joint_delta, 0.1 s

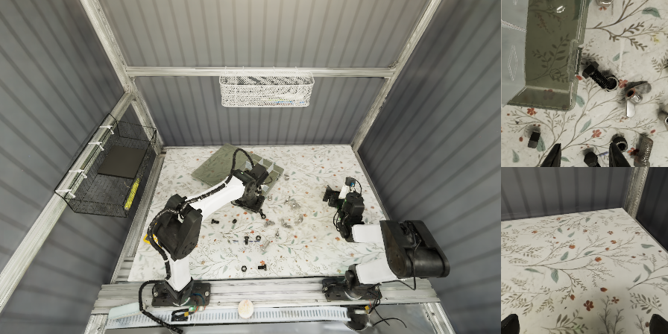R joints -2 84 16 52 11 4, 368 -343 118, 93 -20 -29, -22 -98 -1, 94. L joints -41 107 84 -55 2 -14, 294 43 107, 13 -16 -98, -46 -88 8, 35. Camera -118 68 880, 63 -2 -77, -3 -100 0

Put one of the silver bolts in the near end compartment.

L448485485516459406501
